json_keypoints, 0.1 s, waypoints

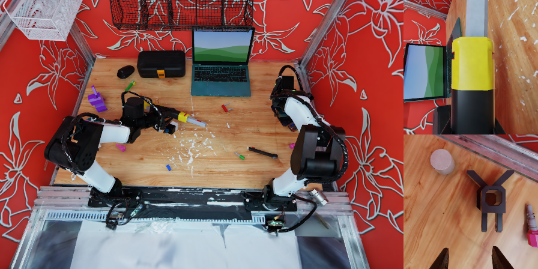R 336 -387 93, 26 -40 -88, -89 -45 -6, 44. L 350 102 85, 55 -74 -40, -46 13 -88, 33. Camera -154 -33 869, 46 0 -89, 2 -100 1
{"right": {"points": [304.7, -339.5, 198.5, 364.4, -372.5, 94.8, 307.9, -401.4, 91.0]}, "left": {"points": [284.1, 190.4, 132.8, 337.4, 105.2, 62.1, 361.7, 98.2, 108.7]}}

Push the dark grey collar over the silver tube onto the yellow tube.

{"right": {"points": [293.4, -345.7, 204.2, 346.8, -386.0, 99.6, 289.5, -413.9, 100.5]}, "left": {"points": [284.9, 190.6, 133.1, 341.0, 104.2, 68.3, 359.2, 98.6, 104.3]}}
